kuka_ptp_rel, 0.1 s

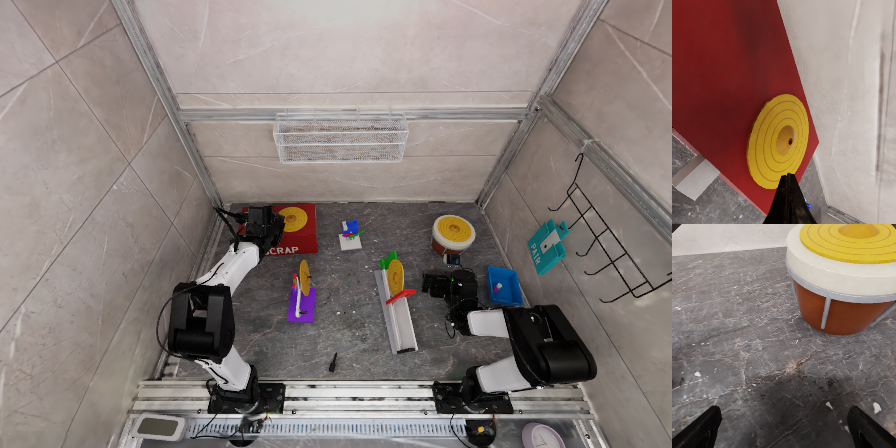R joints 5 86 17 39 3 6, 354 -289 57, 86 0 -52, -3 -100 -6, 95. L joints -5 96 67 -7 0 -75, 486 257 183, 80 -9 -59, 54 -30 78, 0. Camera -116 60 901, 64 0 -77, 0 -100 0

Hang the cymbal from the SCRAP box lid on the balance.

L: PTP_REL {A1 -0.70, A2 3.92, A3 5.48, A4 -3.86, A5 -0.71, A6 -2.96}
